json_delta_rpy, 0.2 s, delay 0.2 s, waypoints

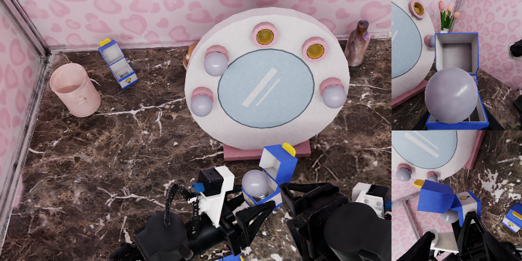R 202 -48 238, 61 55 -56, -56 -19 -80, 66. L 235 0 181, 58 -81 -9, -74 -57 34, 46. Camera 4 1 856, 47 15 -87, 7 -99 -13

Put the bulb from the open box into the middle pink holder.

{"right": {"position": {"x": -9.7, "y": -3.7, "z": -17.8}, "rotation": {"roll": -5.8, "pitch": 1.1, "yaw": 1.7}, "grip": 0.73}, "left": {"position": {"x": 3.8, "y": -2.1, "z": -3.5}, "rotation": {"roll": 21.8, "pitch": -20.4, "yaw": -6.8}, "grip": 0.48}}
